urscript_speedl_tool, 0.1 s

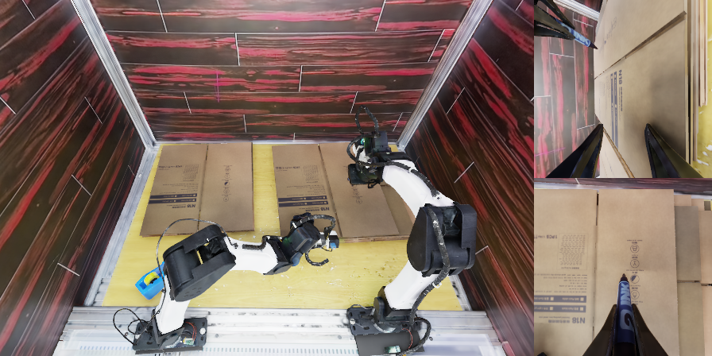R 306 726 559, -3 88 48, 100 0 7, 18. L 130 789 417, 38 46 80, 1 87 -50, 54. Camera 874, 0 79 61, 100 1 0

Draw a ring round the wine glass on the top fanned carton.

speedl(in_tool([0.003, 0.002, 0.019, 0.00, 0.00, 0.00]), a=5) # right
rq_move(255) # right
speedl(in_tool([0.000, 0.000, 0.000, 0.00, 0.00, 0.00]), a=5) # left
rq_move(108) # left
